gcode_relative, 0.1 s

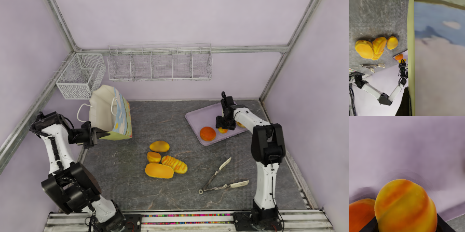R 486 -239 44, 31 -1 -95, -12 -99 -4, 57. L 304 352 254, 46 -65 -60, 88 23 42, 2. Camera -121 57 881, 64 -1 -77, -2 -100 0

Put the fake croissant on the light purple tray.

T1 G91 G1 X-0.1 Y-0.2 Z-0.8 A0.0 B0.2 C-0.2 S36.4
T2 G91 G1 X0.0 Y0.0 Z0.0 A0.0 B0.0 C0.0 S0.0
